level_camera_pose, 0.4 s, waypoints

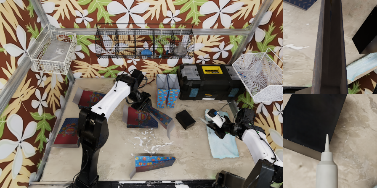R 370 763 401, -42 72 56, 67 -17 73, 17. L 47 703 454, 59 80 -14, 61 -32 73, 23. Camera 878, 0 78 62, 100 0 0
R593691350458572556567483573017 L512676364559580486561468573023

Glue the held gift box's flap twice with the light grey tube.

R584693365462571559580494559013 L516677368555583493555470578020
